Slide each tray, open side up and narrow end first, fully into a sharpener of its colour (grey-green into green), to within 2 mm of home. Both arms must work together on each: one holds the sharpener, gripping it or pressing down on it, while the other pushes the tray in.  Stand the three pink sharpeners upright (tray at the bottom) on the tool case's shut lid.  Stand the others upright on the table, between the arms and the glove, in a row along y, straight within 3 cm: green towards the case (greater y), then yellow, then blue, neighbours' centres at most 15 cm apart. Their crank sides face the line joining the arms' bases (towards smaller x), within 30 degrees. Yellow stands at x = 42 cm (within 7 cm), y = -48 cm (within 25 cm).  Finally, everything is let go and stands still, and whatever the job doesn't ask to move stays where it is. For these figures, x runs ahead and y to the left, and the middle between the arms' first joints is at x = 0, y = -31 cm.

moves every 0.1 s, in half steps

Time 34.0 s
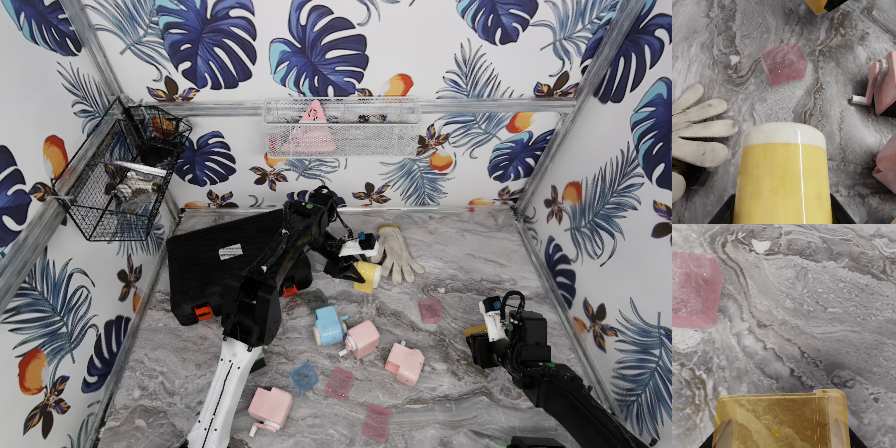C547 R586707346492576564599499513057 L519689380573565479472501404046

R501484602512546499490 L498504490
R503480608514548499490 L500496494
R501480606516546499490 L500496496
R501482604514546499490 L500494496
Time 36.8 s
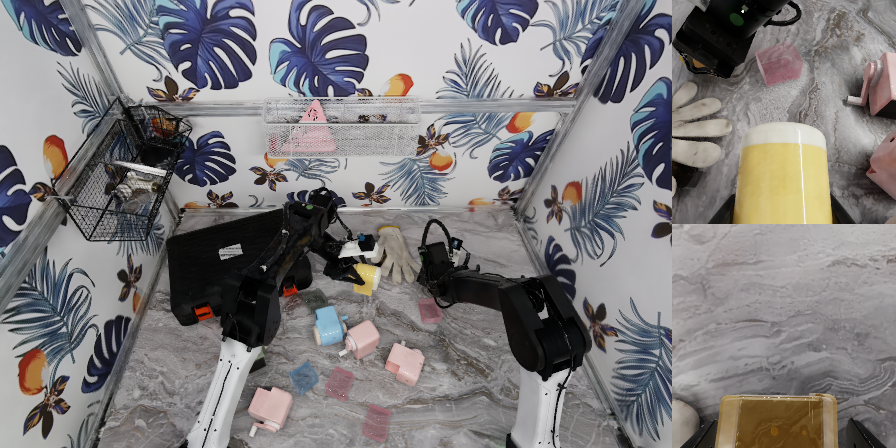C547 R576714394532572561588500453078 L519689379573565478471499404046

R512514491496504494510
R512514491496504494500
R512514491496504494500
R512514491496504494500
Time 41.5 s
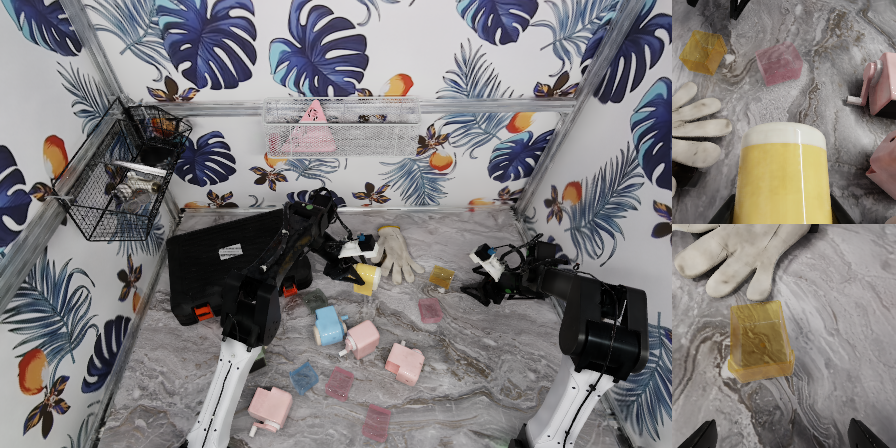C547 R591708386439563548561499579076 L519689379573565478471499404046

R487486481503458514500
R485486477501472514500
R477486471499482514500
R477482479499488514500
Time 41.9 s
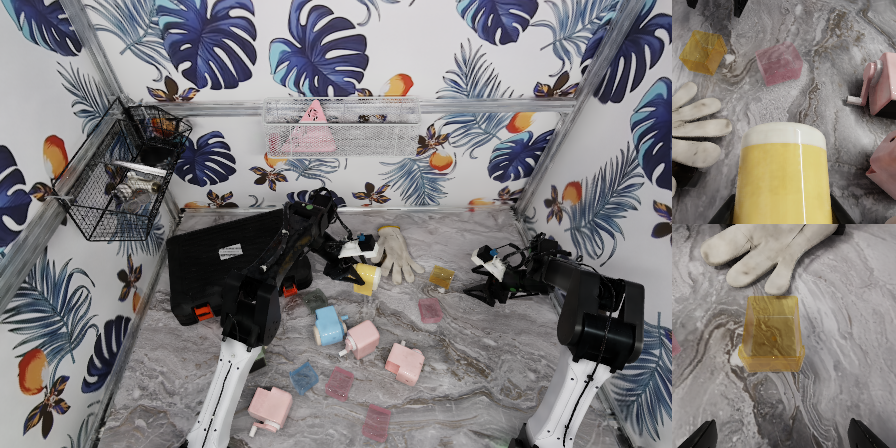C547 R592709385433562541551499586076 L519689379573565478471499404046

R481482487501492514500
R483482489501494514500
R486482493501496512500
R490486496500498508500
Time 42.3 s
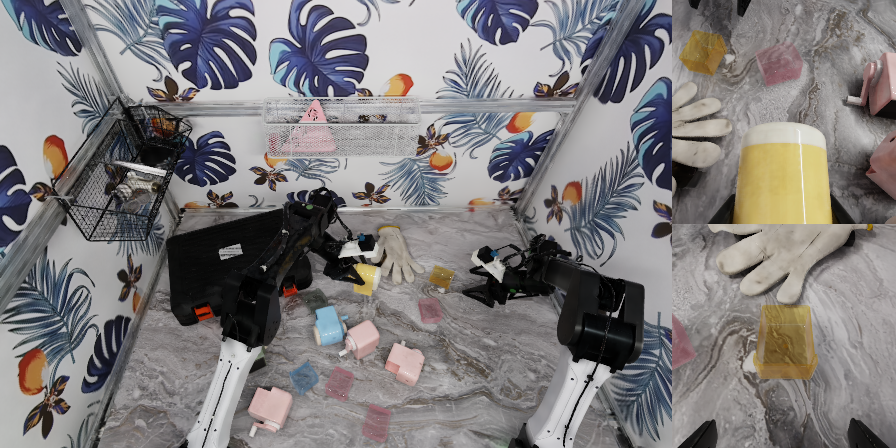C547 R590707384429559539549500587076 L519689379573565478471499404046

R496490500
R500492502
R502494504
R502496504
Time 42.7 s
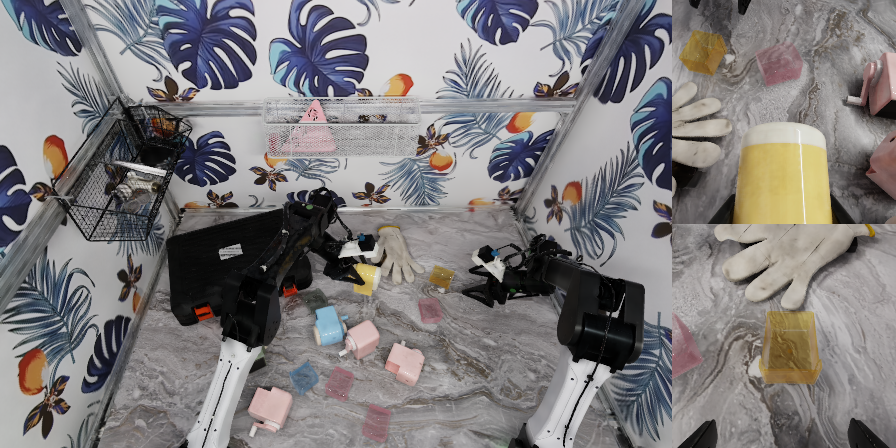C547 R589706384428558539548501588076 L519689379573565478471499404046

R502498502
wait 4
R483512515502504500500
R469522527
R467526526500506500500
R463536520
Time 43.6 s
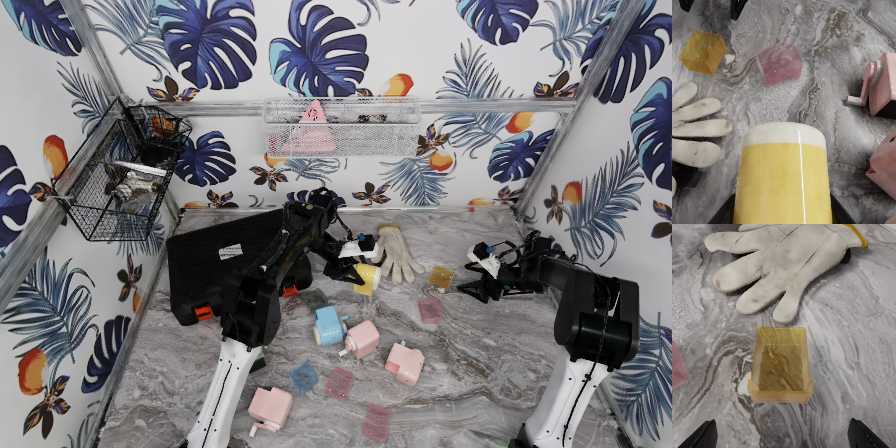C547 R586706387428556541549499587076 L519689379573565478471499404046

R471546515494506500500
R477552511494506498500
R480554507492504498500
R482550505492504498500
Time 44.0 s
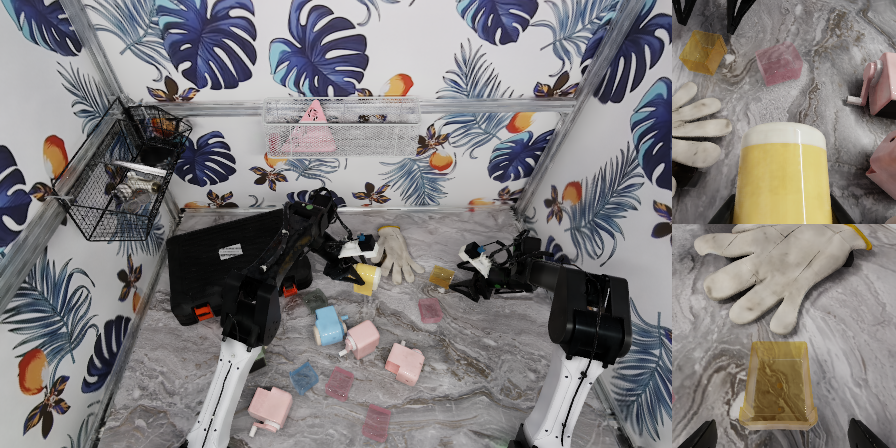C547 R582709390428556542550499586076 L519689379573565478471499404046

R486546505494504498500
R486544503494502498500
R486544501494502498500
R484546499492502498500
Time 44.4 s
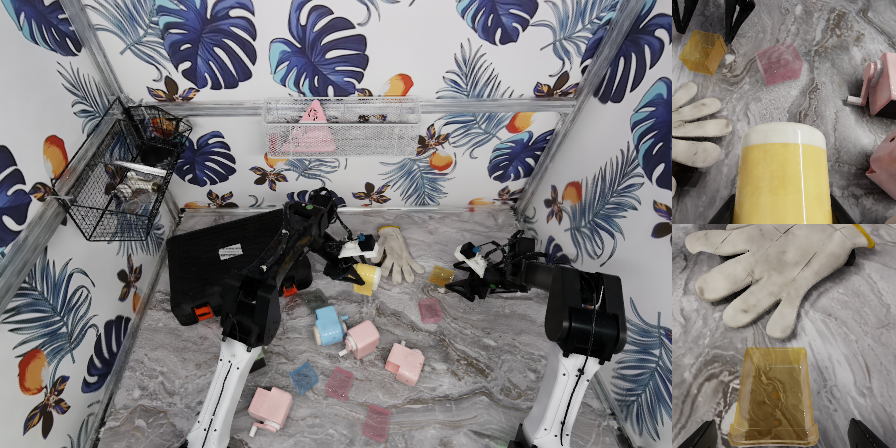C547 R580711391429556542551499586076 L519689379573565478471499404046

R488540499494502498500
R492538496494502498500
R494536494494502498500
R496536492492502498500
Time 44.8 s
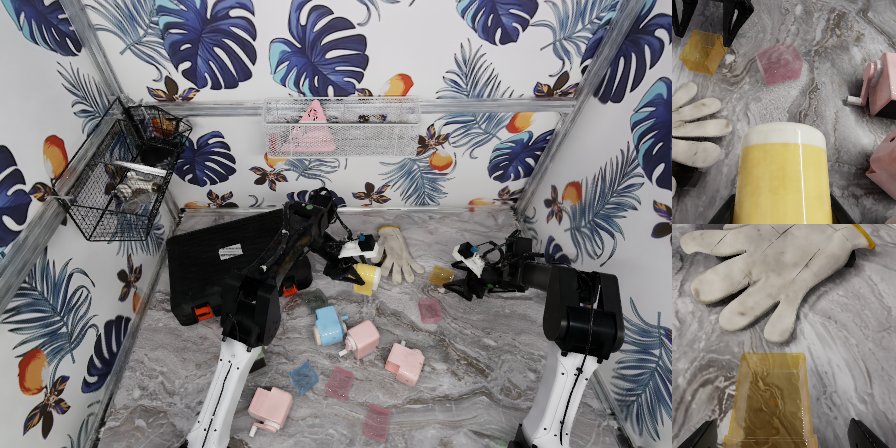C547 R580711392429556543551498586076 L519689379573565478471499404046

R496534490492502498500
R494536490492502498500
R494530490492502498500
R496518496
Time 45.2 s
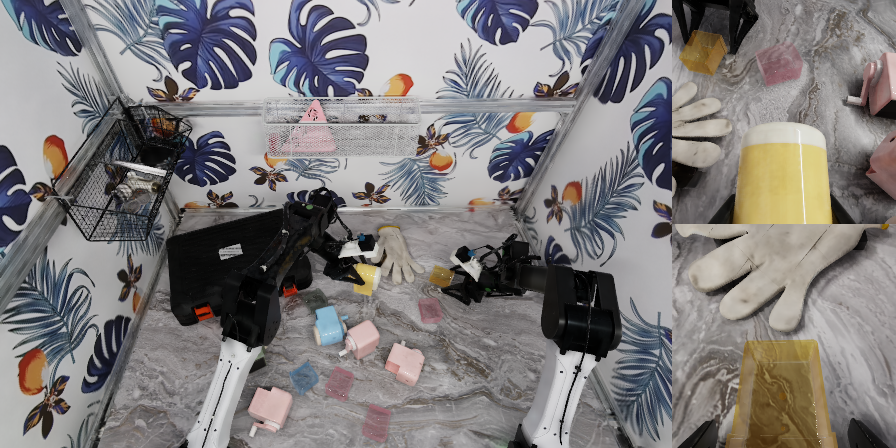C547 R579716391429558541551501586076 L519689379573565478471499404046

R500504502
R502498502
hold
hold
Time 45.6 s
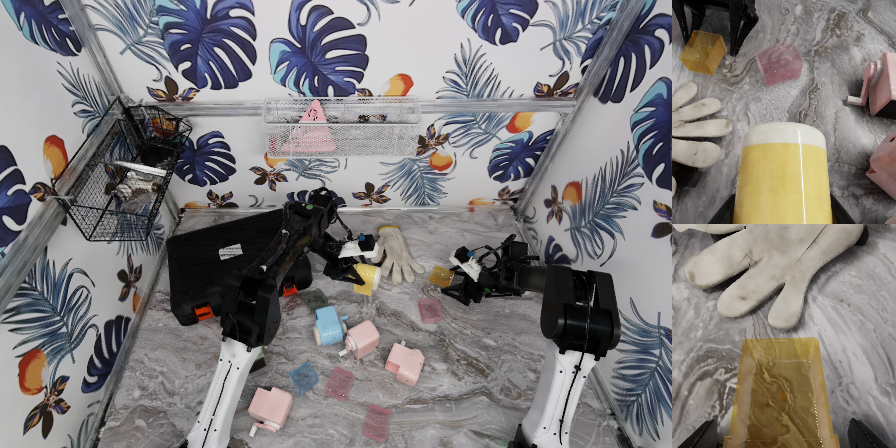C547 R579716391430558541552501586076 L519689379573565478471499404046

hold
R500498500500500500460
R500498500500500500460
R500498500500500500460
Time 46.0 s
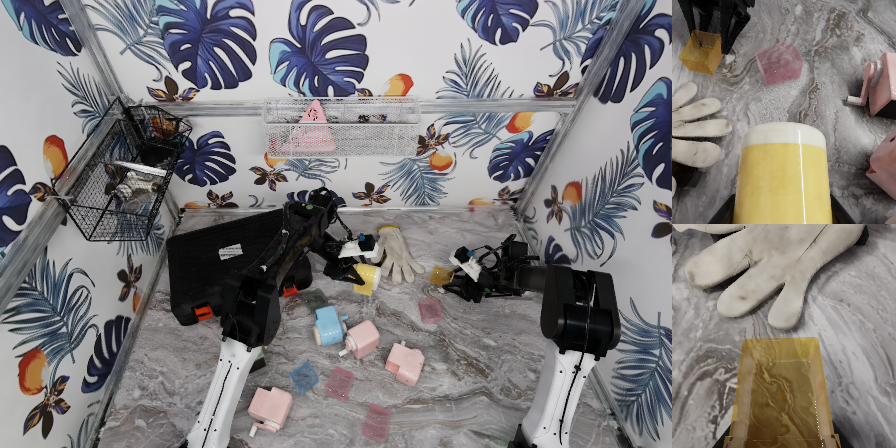C547 R579716391430558541552501586046 L519689379573565478471499404046

R500498500500500500460
R500498500500500500460
R500498500502500500460
hold
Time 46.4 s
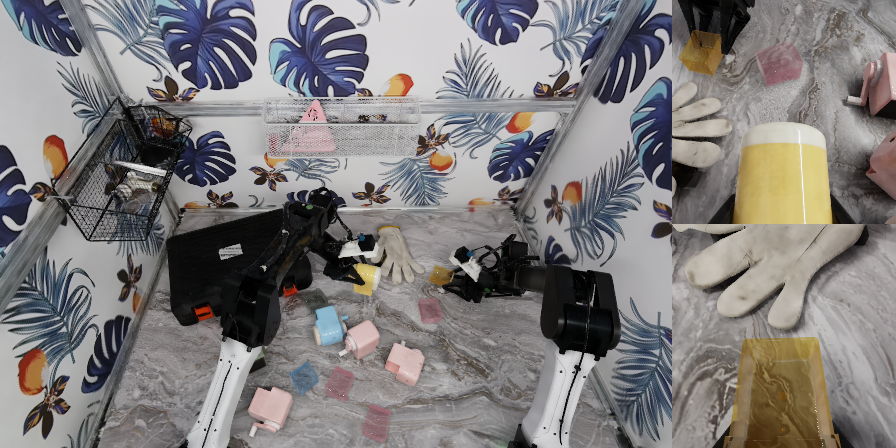C547 R579716391430558541552501586046 L519689379573565478471499404046

hold
hold
hold
R500468500 L528490505510498494490
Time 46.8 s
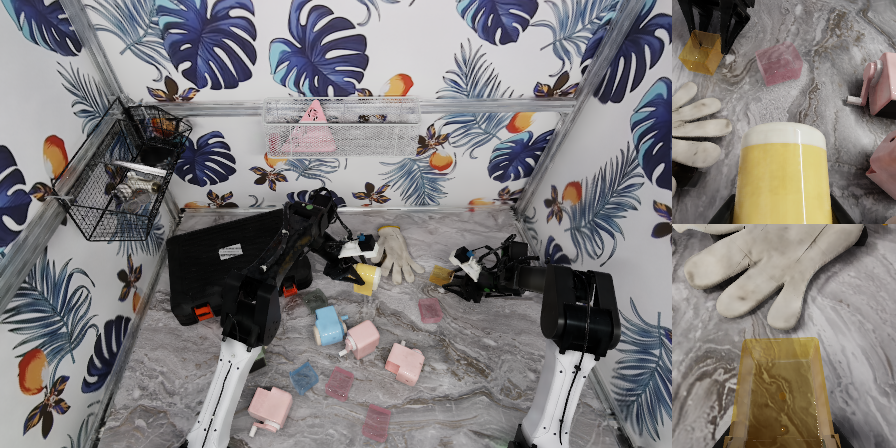C547 R579716391430558542552501586046 L519689379573565478472499404046

R500438500 L554480509522496491490
R500438500 L550478508520496491490
R494416496508494496490 L565454513533496488490
R488404493516490495490 L573436528541492482490
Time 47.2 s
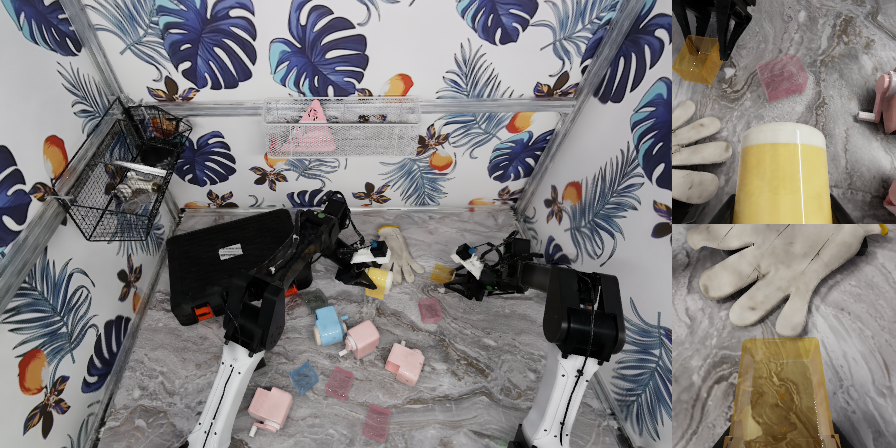C547 R579711389430559540551502586046 L528691377575564481471505404046

R486414491516488495490 L561440527537492484490
R477420481522482491490 L564440533541490482490
R469434470527478487490 L572442536543490482490
R469446470525478489490 L563448529539490486490
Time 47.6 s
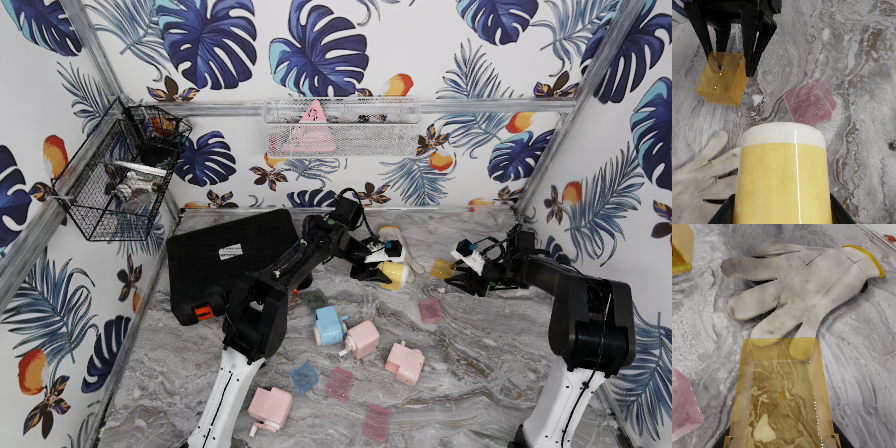C547 R576701387429558541545493589046 L537687379579561492474520406046

R468450464525476487490 L543452526531492487490
R471454469525478487490 L519454523522492491490
R472458465525478489490 L505458522516492493490
R479464475518484491490 L497460522514492493490
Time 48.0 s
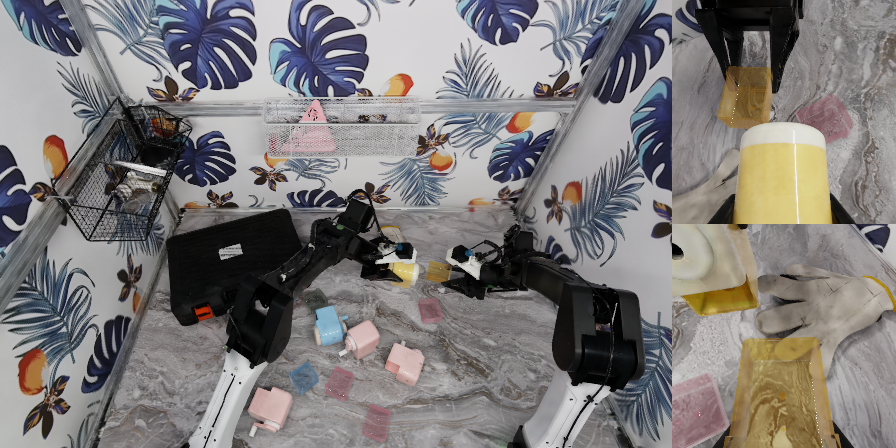C547 R571697382428557539535482592046 L542686379580560496475526407046

R485468481516486491490 L497462520514494495490
R487470483516488493490 L497462518512494495490
R485472481514488493490 L497464516512496495490
R485470481514488493490 L497474512508498494490
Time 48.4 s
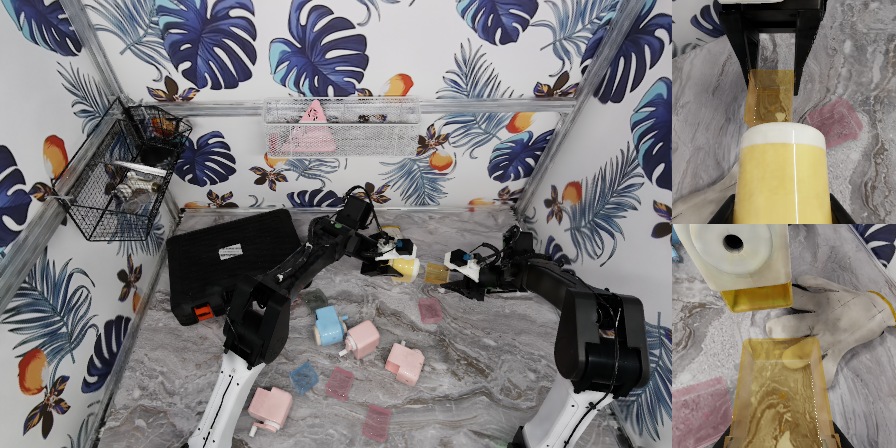C547 R569695380427557539530476592046 L542681381581558500478531408046

R487470485514490493490 L498490506
R487472483512490493490 L500506502
R489474483512490495490 L500514498
R489476485510492494490 L502512496
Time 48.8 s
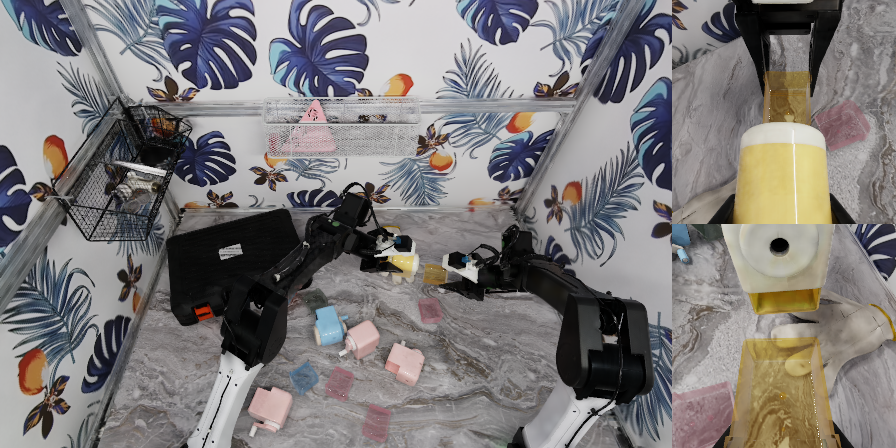C547 R568693378427557538526471592046 L542680382582557502479534408046

R493480488508494496490 L502512496
R494482492506496496490 L502512496
R496484494506496498490 L502510496
R498484494504496498490 L502510496
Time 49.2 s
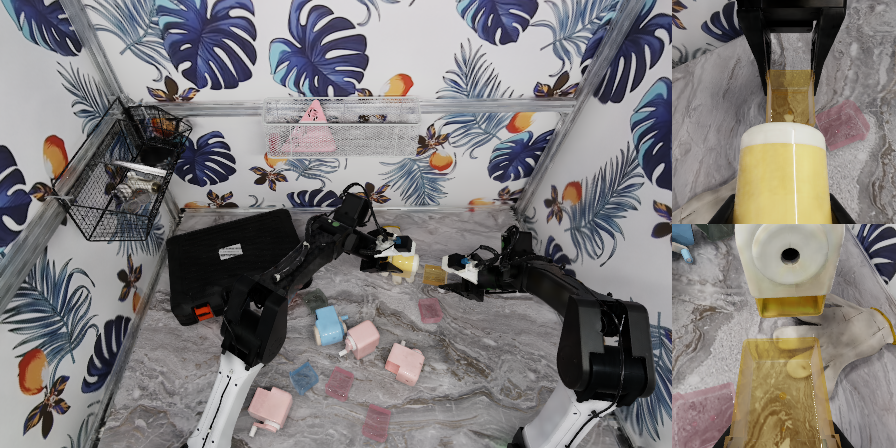C547 R567692377427557538525470592046 L542680382582557502479534408046

R498484494 L502510498
R498482496 L502510498
R498482498 L502510498
R498484502 L502508498
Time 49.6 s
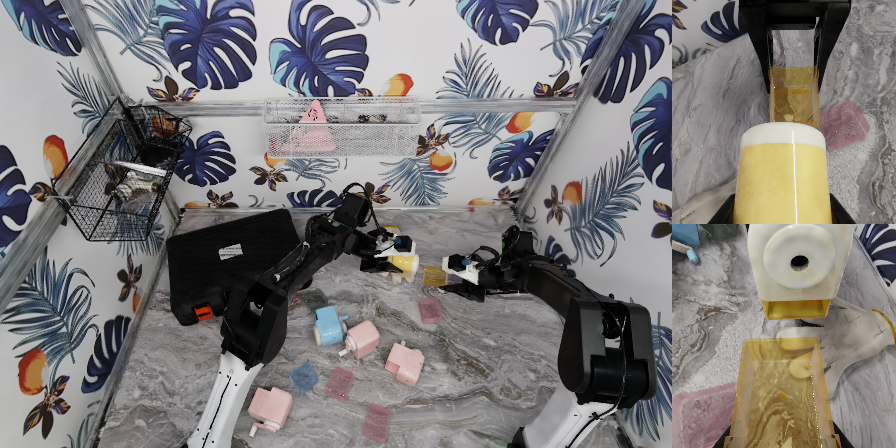C547 R567691376427557538523469592046 L542680382582557502479534408046

R498488504 L500508498
R498494504 L500508498
R500494504 L500508498
R500494504 L500508498
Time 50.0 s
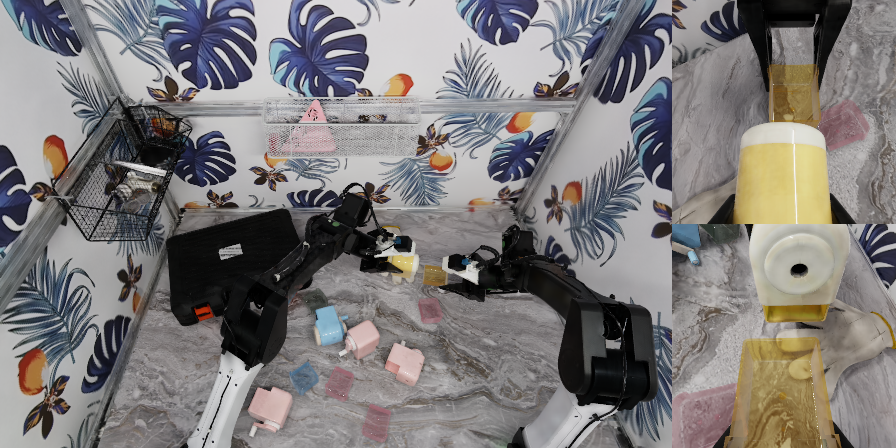C547 R567691376427557538523468592046 L542680382582557502478533408046

R500496504 L500508498
L500506498
L500506498
L500506500
L500504500
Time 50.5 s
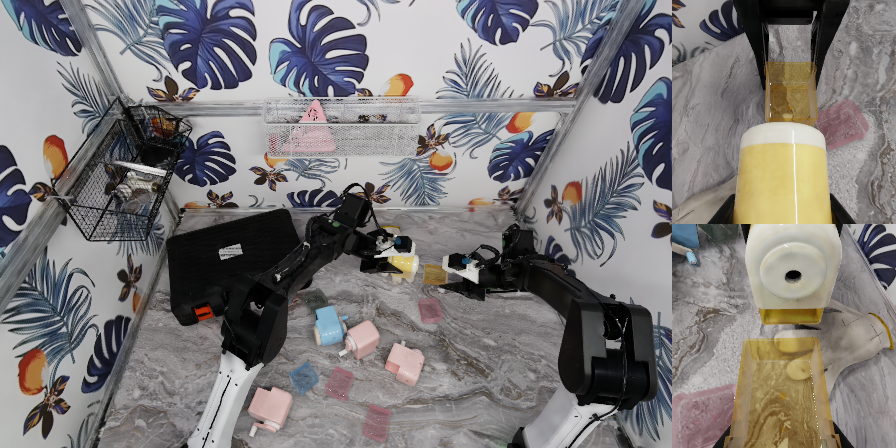C547 R567690377427557538523468592046 L542681382582558501478533408046

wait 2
L502496500
L502496500
L502496500
L500496500
L500496500
L500496500
hold
R493514512500492504490
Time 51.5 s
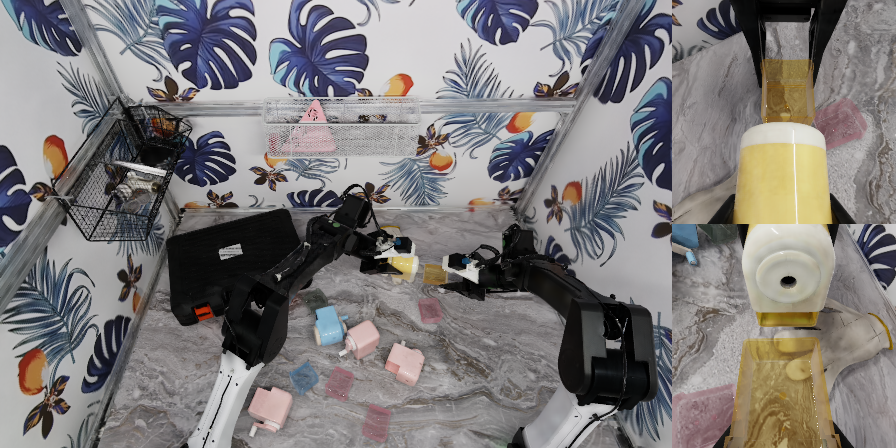C547 R567690377427557538523467592046 L542681381582558501478532408046

R489524521500484508490
R485536525495478512490
R485544513491480512490
R480538497490486510490
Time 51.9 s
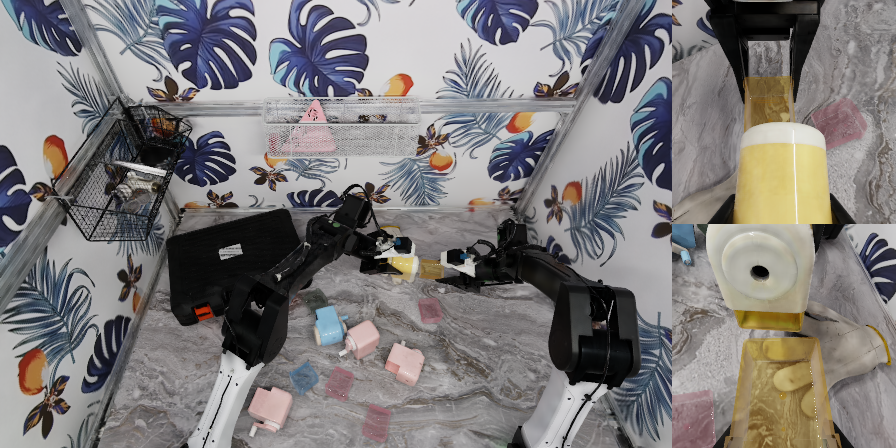C547 R566693382422553533516466593046 L542681381582558501478532408046

R476524491492490506490
R474516495492494504490 L500496502
R478518497492496504490 L500494502
R486516497490498504490 L502494502
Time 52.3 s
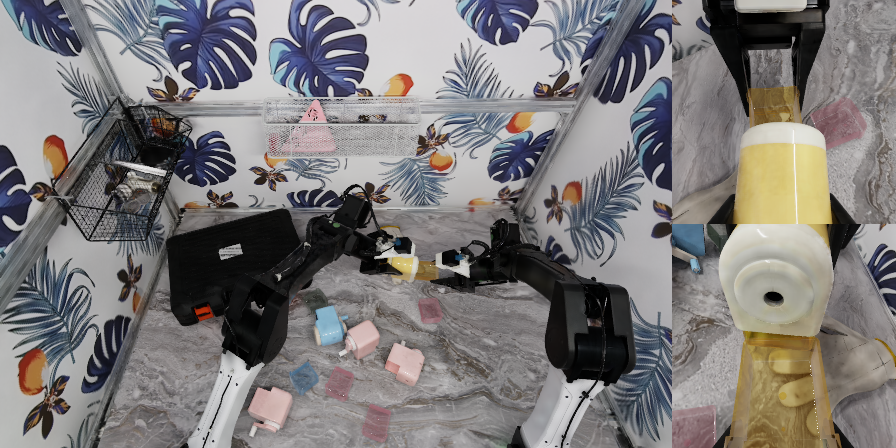C547 R562692382420553530513466593046 L541682381581558501478532408046

R492514498490500504490 L502496500
R494512496490502504490 L502494502
R494510492490502504490 L500496502
R494512492490502502490 L500496502
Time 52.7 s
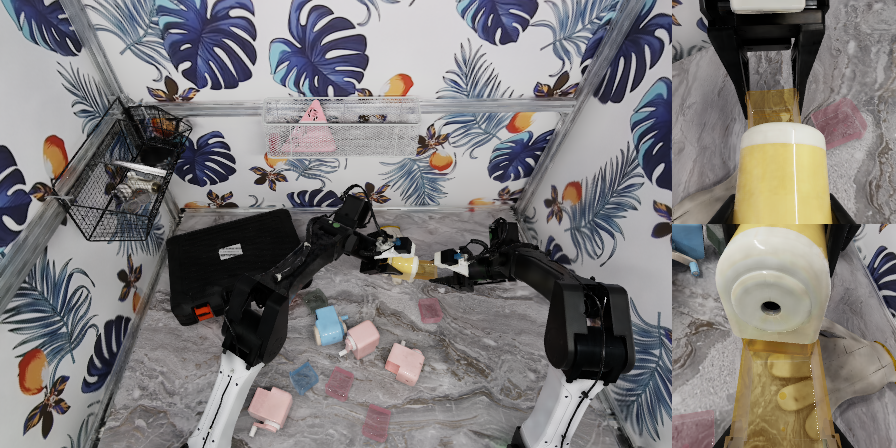C547 R561692382420552530513466593046 L542681381582558501478532408046

R496512492490502502490 L500496500
R498512492490502502490
R498512494492502502490
R498512494492502502490
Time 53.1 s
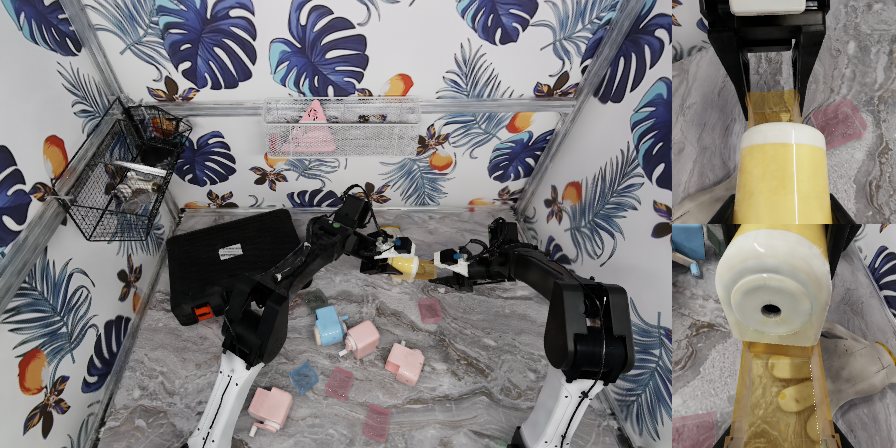C547 R561692382420552530513466593046 L542681381582558501478532408046

R498512494492502502490
R500512494492500502490
R500512494494500502490
R500512494494500500490
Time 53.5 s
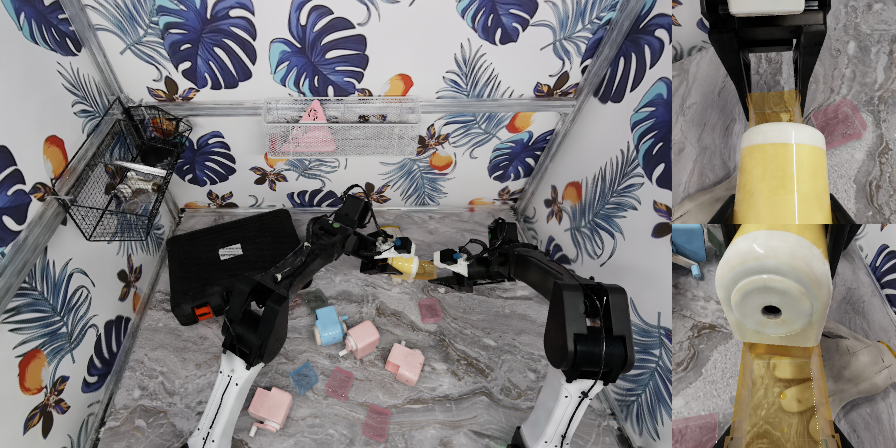C547 R561692382420553529513468594046 L542681381582558501478532408046

R500510496
R500510496
R500510496
R500508498
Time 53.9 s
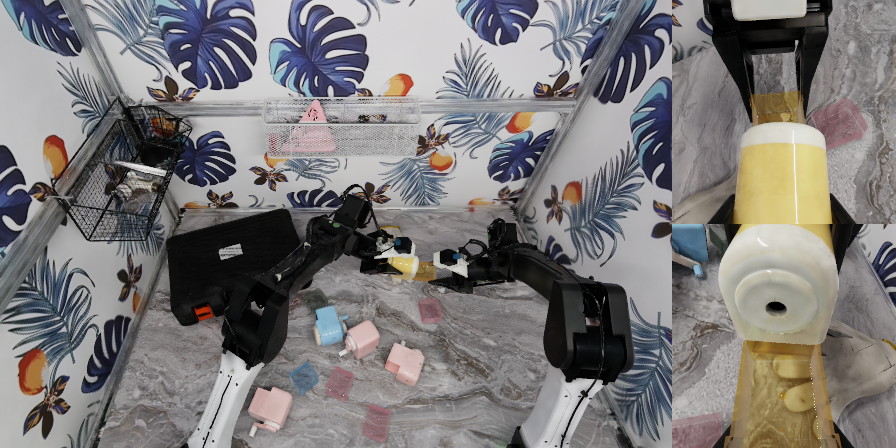C547 R561693381420553529513469594046 L542681381582558501478532408046

R500504498
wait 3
R502496498
R502492496
R502486494
